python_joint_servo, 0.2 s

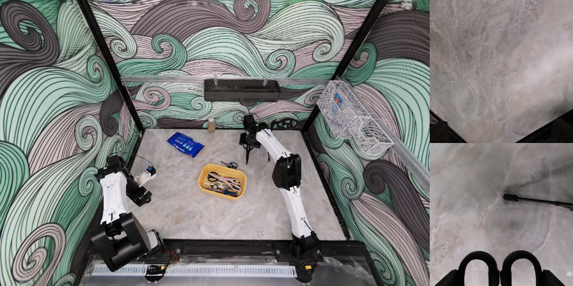R joints 19 145 138 -62 11 30, 553 -144 82, 41 -7 -91, -21 -98 -2, 70. L joints 30 74 61 -73 9 66, 202 390 138, 14 -10 -99, -60 -80 -1, 88. Camera -124 65 893, 64 0 -77, 1 -100 1
right.servo_j([0.339, 2.537, 2.416, -1.081, 0.198, 0.521])
right.gripper.move(0.070)
left.servo_j([0.518, 1.295, 1.065, -1.270, 0.154, 1.157])
left.gripper.move(0.088)

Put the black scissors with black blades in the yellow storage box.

right.servo_j([0.339, 2.533, 2.445, -1.114, 0.194, 0.513])
right.gripper.move(0.030)
left.gripper.move(0.089)
